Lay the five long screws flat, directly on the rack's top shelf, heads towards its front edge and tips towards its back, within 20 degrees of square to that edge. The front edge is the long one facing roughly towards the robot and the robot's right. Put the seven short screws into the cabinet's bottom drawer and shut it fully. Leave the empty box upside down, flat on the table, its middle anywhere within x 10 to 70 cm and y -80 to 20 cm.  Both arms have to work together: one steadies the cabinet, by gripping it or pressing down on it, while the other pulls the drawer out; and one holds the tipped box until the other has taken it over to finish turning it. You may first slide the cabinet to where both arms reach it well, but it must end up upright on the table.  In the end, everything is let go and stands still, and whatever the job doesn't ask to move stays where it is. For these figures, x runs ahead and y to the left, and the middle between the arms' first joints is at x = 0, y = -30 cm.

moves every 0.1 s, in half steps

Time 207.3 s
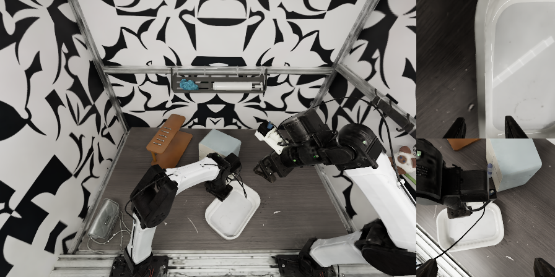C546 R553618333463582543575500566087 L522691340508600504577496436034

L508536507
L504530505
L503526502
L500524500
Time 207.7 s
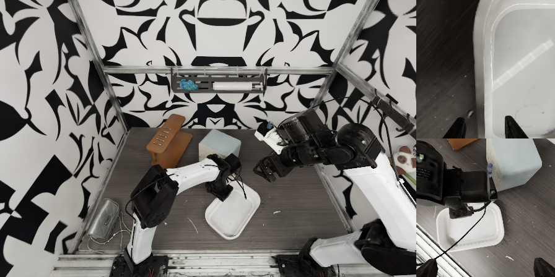C546 R553618334463583542575500566087 L523693341510599505576496436034

L498524499
L497520498
L498512499
L498504499
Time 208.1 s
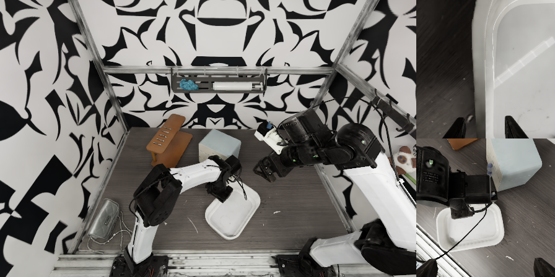C546 R553618334463583542575500566087 L523695341508600503577496436034

hold
hold
L500500500500500500465
L500500500500500500465
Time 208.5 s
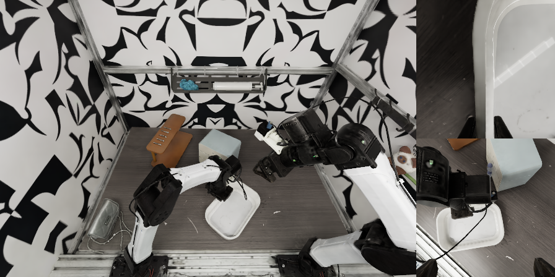C546 R553618334463583542575500566087 L523695341508600503577496436014

L500500500500500500486
L497500501502500501495
L497502501502500501495
L497502501502500501495
L496502502
L496502502
L496492502
L496484502
L496466502
L496450502
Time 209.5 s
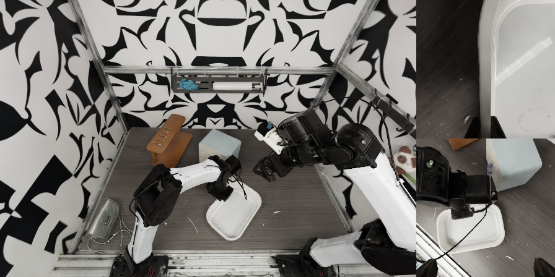C546 R553618334463583542575500566087 L523695341508600502577495436006

L507418516505500496495
L519390527506500485495
L535362548511498469495
L536350558511500458495
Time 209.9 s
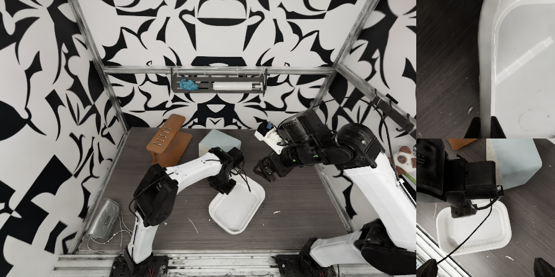C546 R553618334463583542575500566087 L526684345512599506577494437006

L532344572513500445495
L530338580515504437495
L528336583521508431495
L532330588529514426495
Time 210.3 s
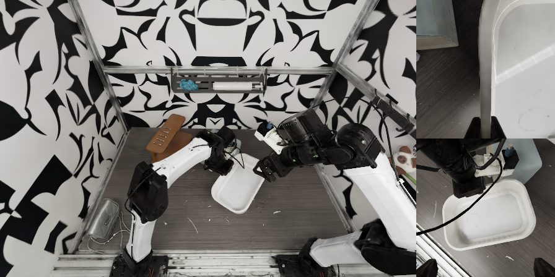C546 R553618334463583542575500566087 L528668358534593512577480439006

L528324592538518422495
L524316595546520420495
L512308595556524424495
L504298593563526423495
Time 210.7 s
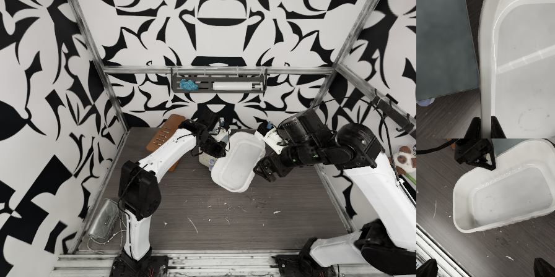C546 R553618334463583542575500566087 L526654374558578522568468434006

L491288587572530426495
L479282580582532430495
R479500525512504511500 L462284566590534436495
R455500550523508525500 L449288552596536442495
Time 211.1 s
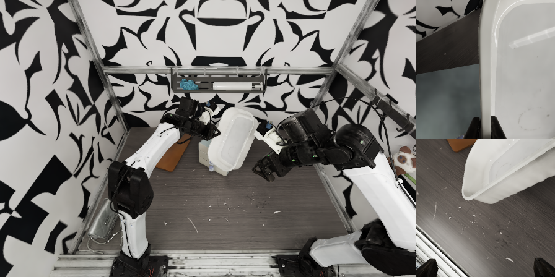C546 R552619335462582544576500566087 L519635389578551536555471422006

R432498578540512546500 L447320527591536453495
R414480598557518565500 L453350510586536462495
R416458594569518584500 L475380490568530474495
R422430587576520597500 L496396479552524482495
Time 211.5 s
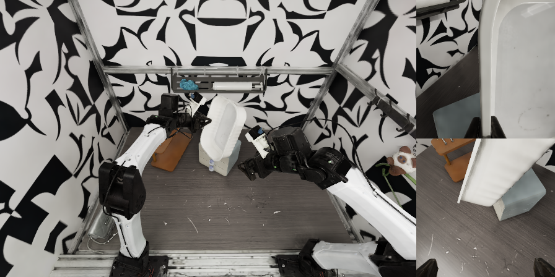C546 R542629345450563560579505562087 L511626395587530540546485412006

R449412561577518602500 L504402472542520487495
R469398538578514605500 L502412473535516488495
R490398513570510596500 L502420473529514489495
R505396496559508585500 L501422475527512490495
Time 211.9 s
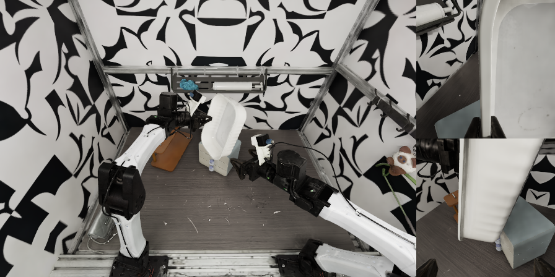C546 R538629351438522575579517560087 L511622394589524538541491409006

R507400492544504564500 L502432476523510492495
R508410493530504545500 L500452484516506496495
R507430495520502530500 L499476495508502498495
R506458494511502520500 L498494503
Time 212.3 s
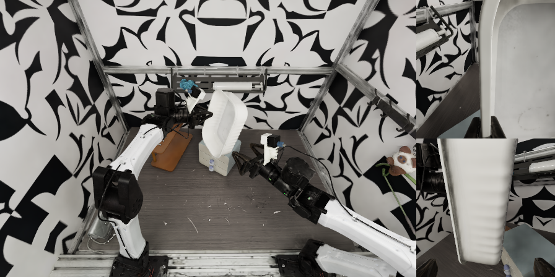C546 R538619351437499578576523561087 L512614391592518536537498407006

R506474494506500513500 L498502508
R506484494504500509500 L498502508
R505490496500500507500 L498504508
R502496497 L498508508
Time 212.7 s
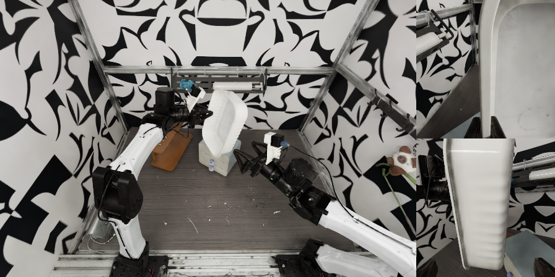C546 R538616350437494578574525562087 L512613391592517536537499407006

L498510508
R500506500 L499512506
R500504500 L499512506
L499512506
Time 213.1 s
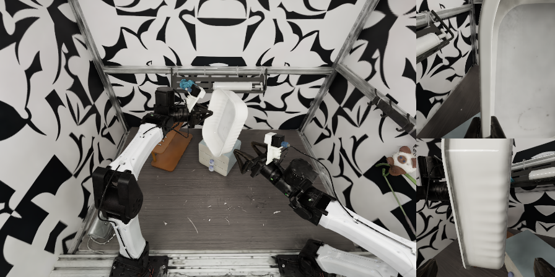C546 R538617350437494578574526562087 L512612391592517536537500407006

L499512506
L499512506
L500510504
L500508504
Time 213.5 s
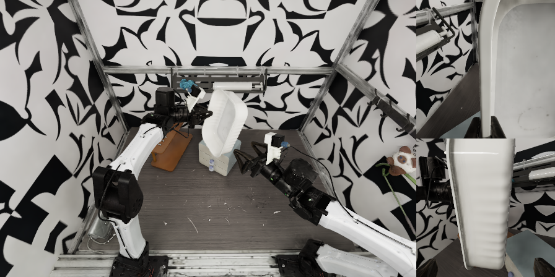C546 R538617350437494578574526562087 L512614392591518537538499407006

L501506503
hold
hold
hold
hold
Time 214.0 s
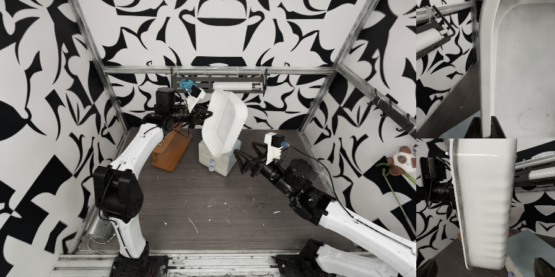C546 R538617350437494578574526562087 L512614392591518537538498408006

R490500510
R479498520
R466496536
R458484545503498502500
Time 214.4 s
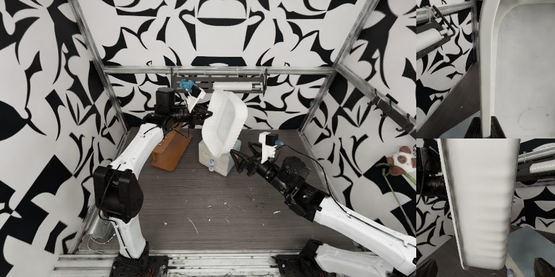C546 R535620353437499578575526561087 L512614392591518537538498408006

R459470548507498504500
R460464549509498508500
R465462540509498508500
R471466534508498507500
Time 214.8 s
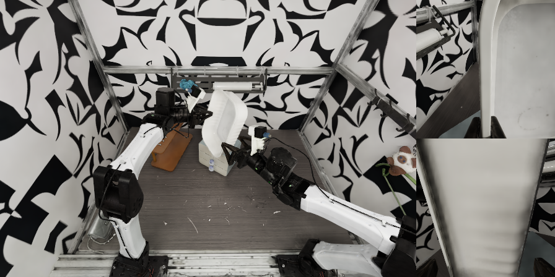C546 R529620360437499578575526561087 L512614392591518537538498408006

R480470523508498507500
R486470517509498505500
R491476511507498504500
R495478509507498504500
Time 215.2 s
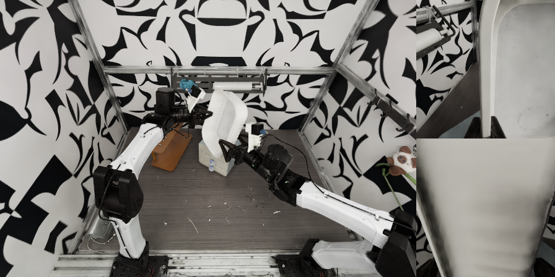C546 R527619362437498578575526561087 L512614392591518537538498408006

R496478507507498504460
R496480507507498504460
R491480504507496504460
R494480503507498504460
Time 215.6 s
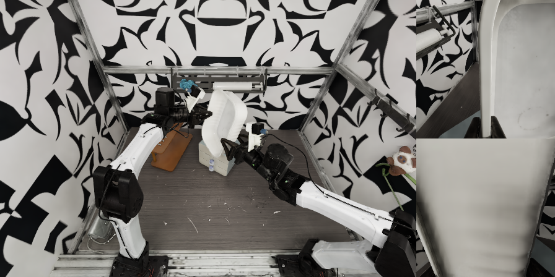C546 R527618363438497578575526561071 L511614392591518537538498408006

R492480502507496504460
R496482500505498503490
R497482498505498503490
R498482496505498503490
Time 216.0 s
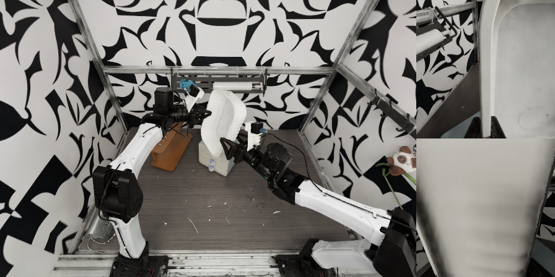C546 R527618364437497578575525561071 L511614393591518538539499408006

R498484499
R500484500 L503504499
R501486498 L502504497
R501486498 L502504497
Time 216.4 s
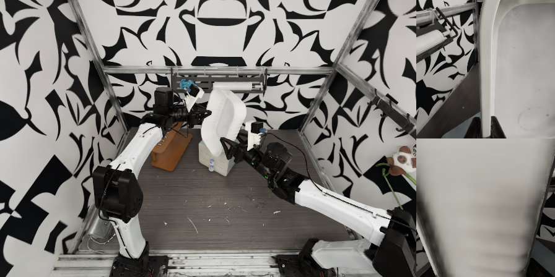C546 R527618364437497578575525561071 L511613393591518538539499408006

R501486498 L502504497
R501486498 L502504497
R501486498 L502504497
R501486498 L502504497
R501488498 L502504497
R501488498 L502504497
R501488498 L502504497
R501488498 L502504497
R501488498 L502504497
R501488498 L502504497
R501488498 L502504497
R501490498 L502504497
R501490498 L501504498
R501490498 L501504498499500502530
R501490498 L501504498499502502530
L501502498500502500521
R501536503489502491490 L489492507
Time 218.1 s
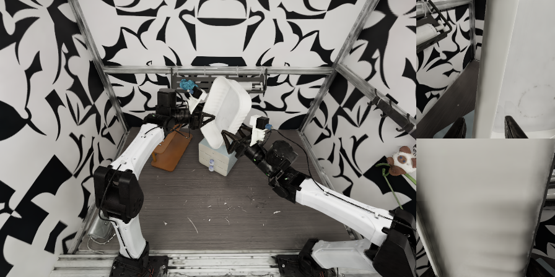C546 R527608363437484576572525565071 L513615391591520536537496407034

R499564506483502486490 L472486505506498497500
R499566506481502485490 L458482497506498497500
R523552500476512474490 L432476482506498497500
R549534491472524465490 L415460467508500498500
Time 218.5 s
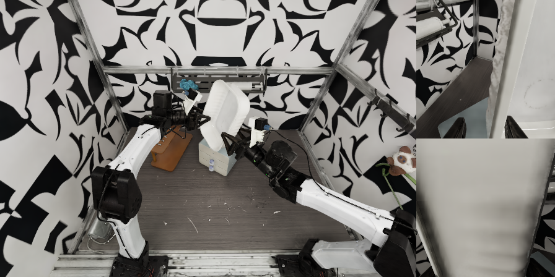C546 R528612363437492578574525562071 L506618392590521538540494408034

R583536500467544444490 L435454465511504497500
R609538515466558427490 L467458469511506497500
R625574528463568407490 L491476479506508497500
R632622532455570393490 L501486487504506498500
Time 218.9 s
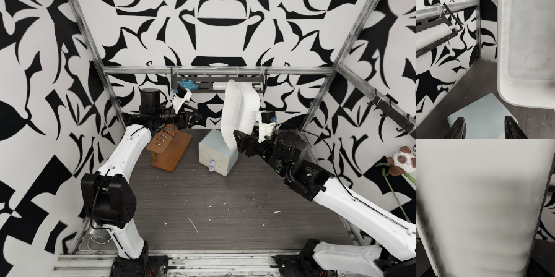C546 R541610363459514590591508540071 L500613389590520539540497409034

R633654526452568380490 L500488488504504498500
R633660521450564374490 L499486490
R635646511455558370490 L498486492
R634626503461552371490 L500482493
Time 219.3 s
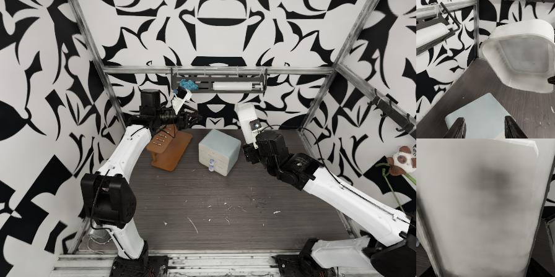C546 R556631368502545589591462518071 L500614388591519538539497408034

R627620499465544373490 L499484495
R619620497467538373490 L499488497
R607632490468532383490 L499494502
R600646484469526390490
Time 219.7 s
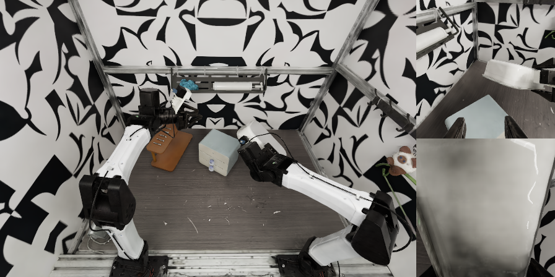C546 R569651368539548579560422517071 L500612387591518537538498408034

R591642474474520409490
R584632470483516426490
R578618464491514444490
R575612458496512454490
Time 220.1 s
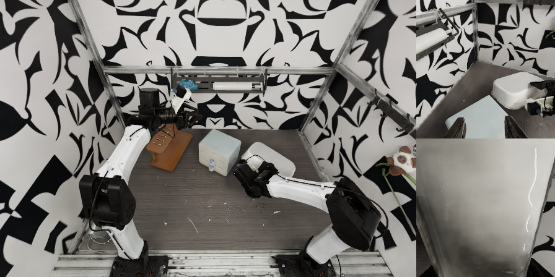C546 R579676363556542571534410526071 L500612387591518537538499408034

R572596456499510465490
R567582456500508472490
R548558472503508479490
R534544485506508482490
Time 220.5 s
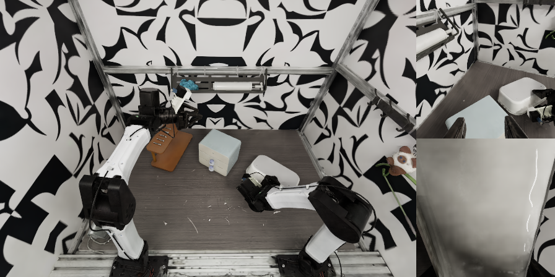C546 R585690357559540570528408528071 L500612387591518537538499408034

R525532493506506482490
R527526490504506481490
R526528487498506483490
R524530486495506485490
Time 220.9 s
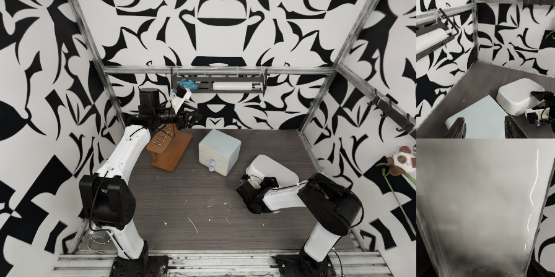C546 R585693358561534571527406523071 L500612387591518537538499408034

R523526483492504486490
R524524482491504488490
R524522482490504490490
R523522481488504489490
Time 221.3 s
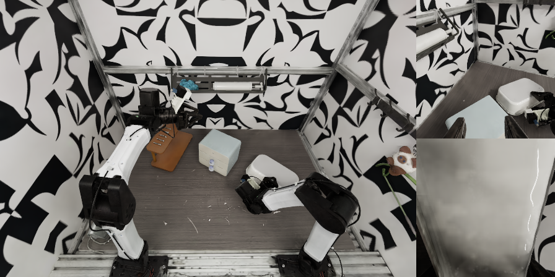C546 R585693359562533572526406521071 L500612387591518537538499408034

R523522481488504489490
R524522479488504489490
R523522481488504489490
R519518483489502491490
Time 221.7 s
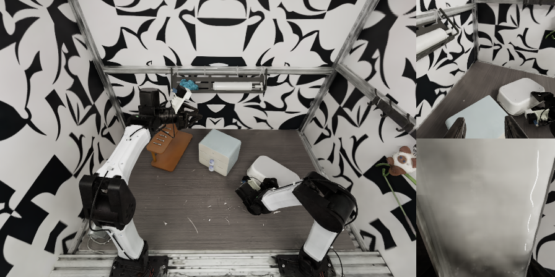C546 R587694358564532570523405522071 L500612387591518537538499408034

R514514487491502495490
R508510491494500499490
R503510495493500500490
R500508496
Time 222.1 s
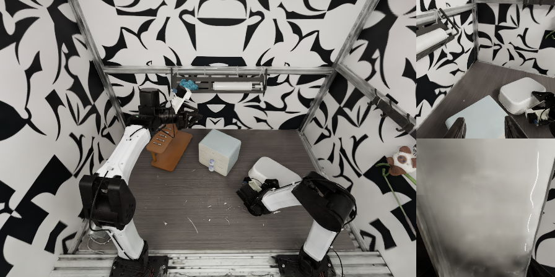C546 R588695357565531569522405523071 L500612387591518537538499408034

R499506497
R498506499
R497506501
R497506501
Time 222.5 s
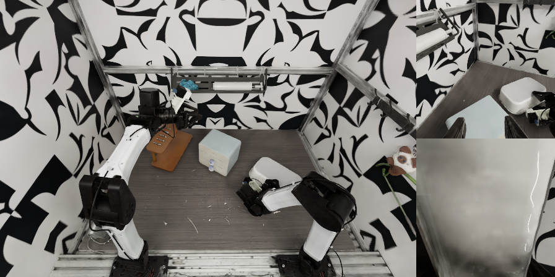C546 R589695356565531569522405523071 L500612388591518538538499408034

R497500501495498501518
R499494502494498503518
R500496504489498507516
R501496505490498510500
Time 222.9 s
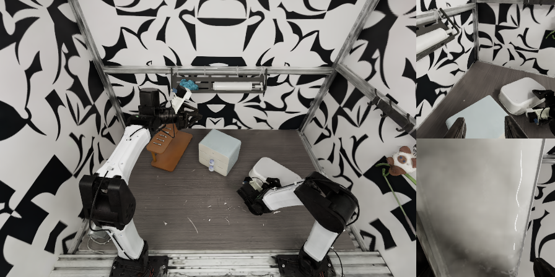C546 R589695357564536568525407526087 L500612388591518538538499408034

R498498503486498513500
R494498499483498513500
R486498492483496513500
R479498484483496513500
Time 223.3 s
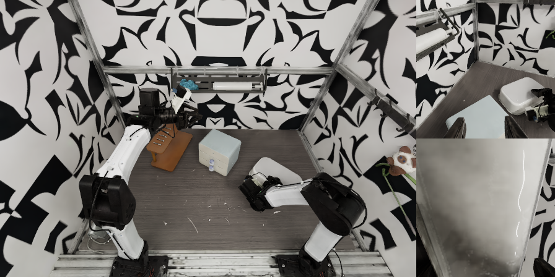C546 R589696356562546564531411534087 L500612388591518538538499408034

R470494471489496512500
R463490465492498509500
R456474456497498505500
R456458456
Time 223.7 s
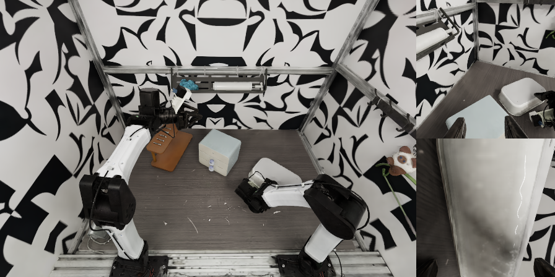C546 R583696351558554560534416542087 L500612388591518538538499408034

R465432464506502501500
R477410475512504500500
R489418491517504498500
R497434501519502499500
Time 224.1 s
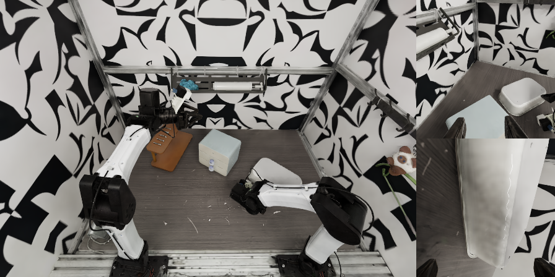C546 R579690345558558557537419545087 L500612388591518538538499408034

R500454507518500497500
R497462512518498497500
R493462517520496498500
R491462520522496499500
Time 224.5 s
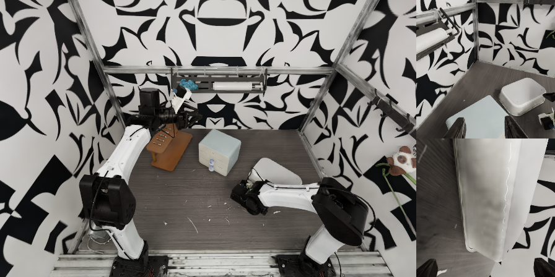C546 R580689344559558556537419545087 L500612388591518538538499408034

R491464520519496499500
R493468519517496498500
R498476515514498496500
R498486511509498496500
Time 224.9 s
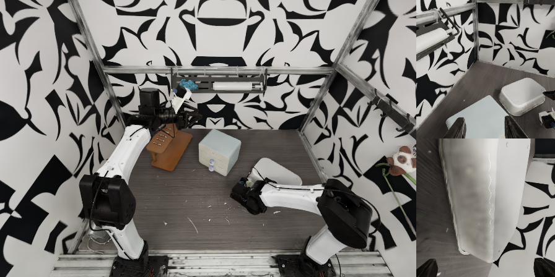C546 R579685346559554560536416540087 L500612388591518538538499408034

R499492506506498497500
R500498504
hold
hold
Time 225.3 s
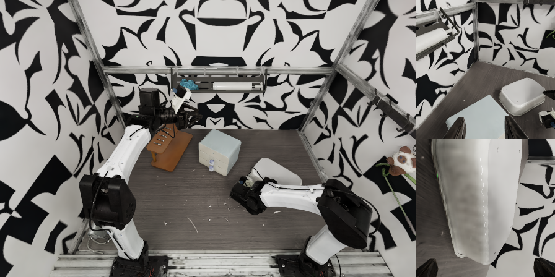C546 R579684347558552562536415538087 L500612388591518538538499408034

R501504498
R502504497
R502504497
R502504497
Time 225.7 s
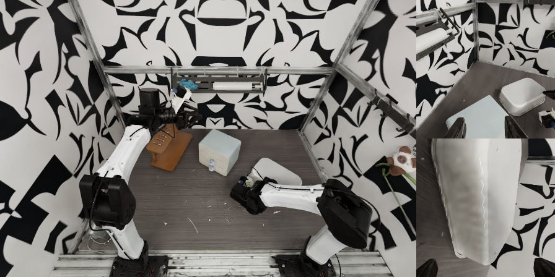C546 R579684347558552562536415538087 L500612388591518538538499408034

R502504497
R502504497
R502504497
R502504497
